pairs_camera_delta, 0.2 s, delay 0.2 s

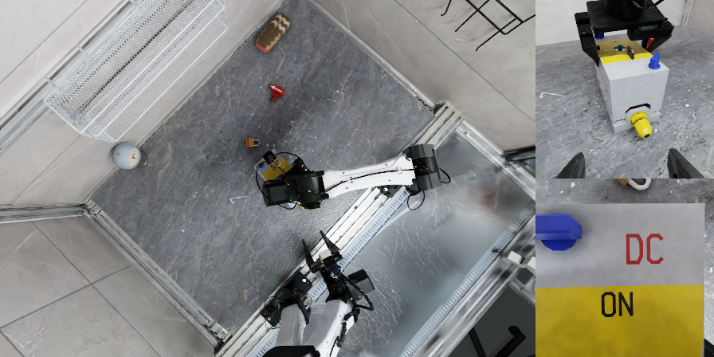R 50 -5 832, -23 -21 95, 75 -66 3, 96. L 145 193 800, -43 -87 26, 90 -43 4, 60. Camera 928, 0 -7 -100

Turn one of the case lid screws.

R: position x=-5 y=+0 z=-62 rotation rx=-3.0 ry=-1.6 rz=-3.9 grip=+1 | L: position x=+0 y=+0 z=+0 rotation rx=-0.1 ry=+0.1 rz=+0.0 grip=-1
